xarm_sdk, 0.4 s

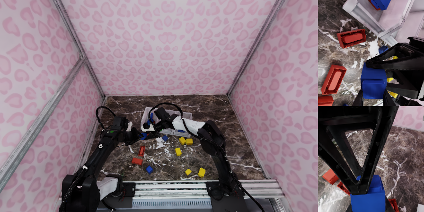R 279 156 106, -32 82 -47, 92 38 2, 31. L 257 181 137, 33 -57 -76, 29 -70 65, 24. Camera -116 58 889, 64 1 -77, -1 -100 -1
right.set_servo_cartesian([279.0, 155.7, 105.9, 177.2, -61.7, 114.7])
right.set_gripper_position(291)
left.set_servo_cartesian([257.5, 180.5, 137.4, 139.3, -3.8, 25.4])
left.set_gripper_position(228)

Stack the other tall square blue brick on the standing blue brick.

right.set_servo_cartesian([274.2, 157.5, 116.0, 176.6, -63.7, 116.6])
right.set_gripper_position(503)
left.set_servo_cartesian([261.5, 179.2, 136.1, 138.6, -4.0, 25.5])
left.set_gripper_position(0)
